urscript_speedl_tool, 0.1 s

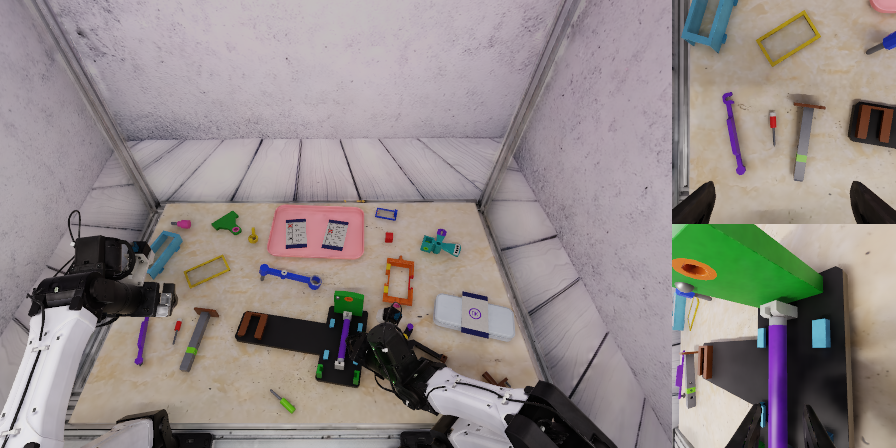R 43 839 352, -50 63 59, 71 69 -13, 26. L -402 680 381, -1 89 45, 100 1 0, 90. Camera 892, 0 75 66, 100 0 0

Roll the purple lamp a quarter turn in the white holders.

speedl(in_tool([0.003, 0.002, -0.001, 0.00, 0.00, 0.00]), a=5) # right
rq_move(180) # right
speedl(in_tool([0.000, 0.000, 0.000, 0.00, 0.00, 0.00]), a=5) # left
rq_move(0) # left
